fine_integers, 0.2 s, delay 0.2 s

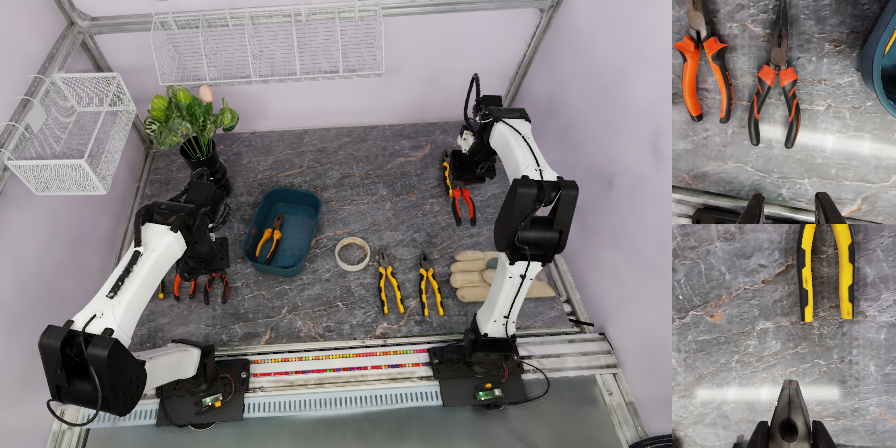R 413 -332 129, 18 9 -98, -10 -99 -11, 21. L 201 272 140, 13 10 -99, 14 -99 -8, 25. Camera -178 8 898, 53 -2 -85, -6 -100 -1
41277,-33250,12852,-30248,1631,-2646,2141,20140,27152,14033,-30396,-2036,-2034,2514

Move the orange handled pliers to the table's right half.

42081,-42134,7201,-30265,250,-1812,0,20115,27160,14048,-30393,-2038,-2017,2412
